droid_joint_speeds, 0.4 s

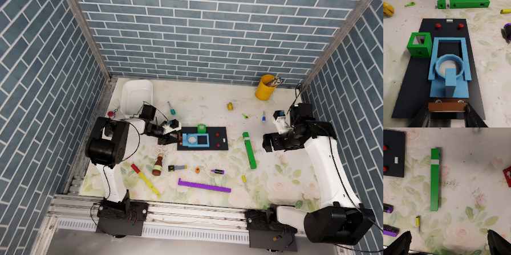R joints 1 75 72 -70 -3 -11, 268 -294 195, 28 6 -96, 21 -98 0, 92. L joints -9 111 57 -15 54 64, 344 117 45, 8 -83 -55, -99 -10 1, 41. Camera -107 35 911, 51 2 -86, 7 -100 2

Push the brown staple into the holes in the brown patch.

[0.00, 0.00, 0.00, 0.00, 0.00, 0.00, 0.00, 0.00, 0.00, 0.00, 0.01, 0.00, 0.00, 0.67]
